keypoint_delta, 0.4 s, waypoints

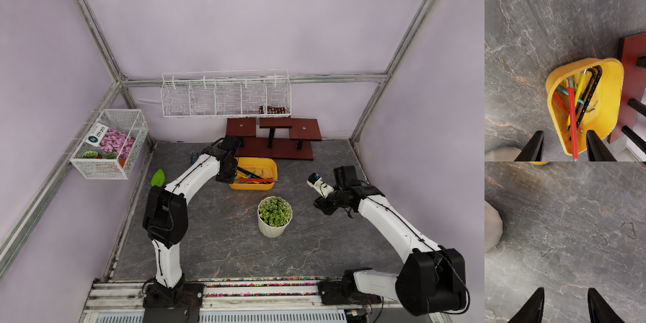R 300 758 409, -21 89 40, 77 -10 63, 44. L -61 740 531, 10 92 38, 20 -39 90, 44. Camera 884, -1 78 63, 100 1 0

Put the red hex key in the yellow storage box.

R500500500496500497503499503 L468508489498497506494501499
